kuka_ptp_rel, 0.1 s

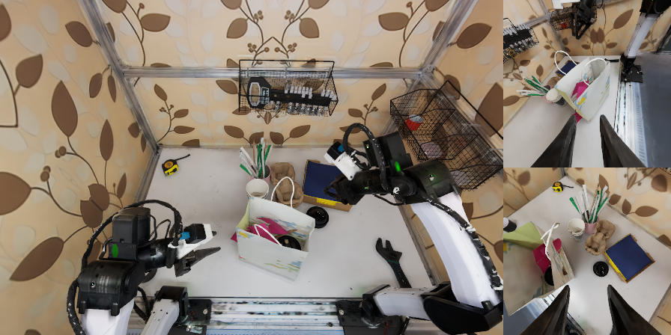R joints 23 78 103 -79 -12 -15, 261 -156 347, 46 42 -78, 68 -74 0, 49. L joints -4 37 71 -80 53 53, 98 164 344, 37 -83 -43, -93 -32 -19, 30. Camera -120 68 893, 63 1 -77, 1 -100 0

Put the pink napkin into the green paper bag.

R: PTP_REL {A1 -0.01, A2 0.04, A3 0.09, A4 -0.05, A5 0.00, A6 -0.01}
R: GRIP(49.8)
